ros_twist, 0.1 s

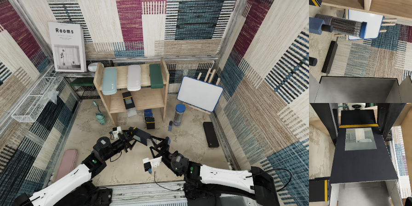R 193 -33 234, 75 65 -10, 18 -6 98, 92. L 249 55 235, 59 -79 -15, 21 -3 98, 61. Camera -83 -31 900, 64 -4 -77, -6 -100 0

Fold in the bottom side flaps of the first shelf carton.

right_twist: {linear: {x: -0.002, y: 0.001, z: 0.007}, angular: {x: 0.00, y: 0.00, z: 0.00}}
right_gripper: {position: 0.092}
left_twist: {linear: {x: 0.000, y: 0.000, z: 0.000}, angular: {x: 0.00, y: 0.00, z: 0.00}}
left_gripper: {position: 0.058}
